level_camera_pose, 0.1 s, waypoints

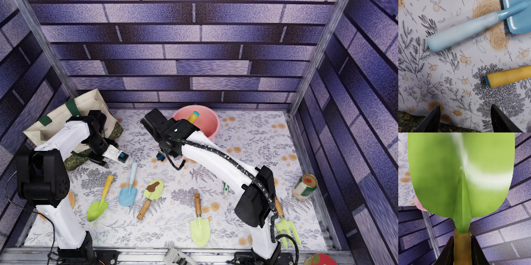R -54 606 517, 17 59 79, -77 -42 48, 19. L -376 796 506, 9 100 4, -38 7 -92, 60. Camera 881, 0 77 64, 100 0 0
R486651379517559579423458548019 L406699377509600504462507408060

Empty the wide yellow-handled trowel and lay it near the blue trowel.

R482661367504575566416466543000
